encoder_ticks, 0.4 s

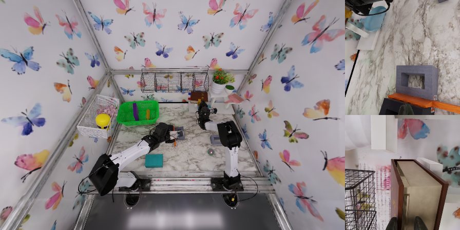R joints 17 125 76 52 29 87, 592 -213 193, 98 -21 2, 2 -2 -100, 16. L joints -39 76 48 -5 7 48, 292 38 185, 56 -62 -55, -79 -19 -59, 0. Camera -124 59 888, 64 0 -77, 0 -100 0
2240,3475,2909,2635,2373,3042,16,1601,2918,2597,1986,2126,2599,0

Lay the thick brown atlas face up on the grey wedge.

2247,3454,2882,2657,2379,3042,27,1601,2918,2597,1986,2126,2599,0
